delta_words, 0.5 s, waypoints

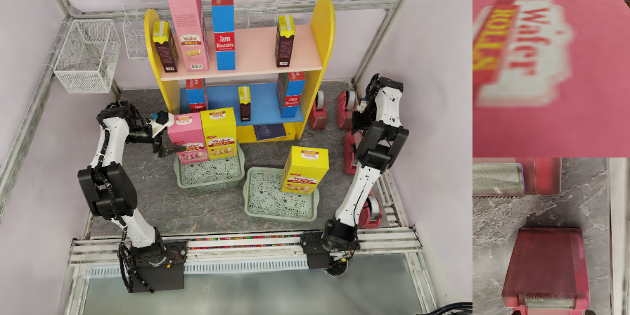R 478 910 588, -2 100 -6, 99 1 -16, 40. L -199 752 477, 91 38 14, 15 2 -99, 83. Camera 992, -1 88 47, 100 2 0

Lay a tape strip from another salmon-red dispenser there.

R left 3 down 4 near 2 tipnear 1 cw 1 close 1 L right 0 tipaway 0 open 1
